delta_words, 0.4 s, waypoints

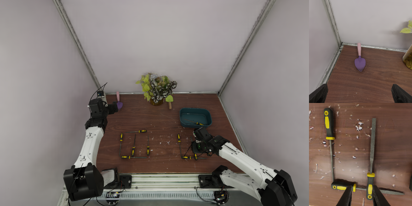R 250 824 304, -15 95 26, 99 15 4, 32. L -318 622 525, -13 44 89, 99 -1 15, 93. Camera 897, -1 76 65, 100 2 0

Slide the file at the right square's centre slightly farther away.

R right 11 down 53 near 15 tipnear 15 cw 1 tipright 9 open 1 L right 0 tipaway 0
